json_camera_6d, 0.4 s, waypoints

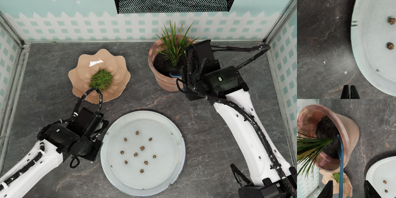R 128 -58 755, -10 -10 99, 22 97 12, 41. L -198 172 820, 5 29 96, 93 34 -15, 0. Camera 916, -1 -40 -91
{"right": {"position": [0.128, -0.058, 0.755], "rotation": [0.972, -0.225, 0.072, 0.215, 0.969, 0.121], "gripper": 0.041}, "left": {"position": [-0.198, 0.172, 0.820], "rotation": [0.367, -0.896, 0.251, 0.929, 0.337, -0.153], "gripper": 0.000}}

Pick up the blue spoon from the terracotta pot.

{"right": {"position": [0.123, -0.071, 0.771], "rotation": [0.967, -0.249, 0.046, 0.236, 0.954, 0.187], "gripper": 0.024}, "left": {"position": [-0.198, 0.172, 0.820], "rotation": [0.367, -0.896, 0.251, 0.929, 0.337, -0.154], "gripper": 0.000}}
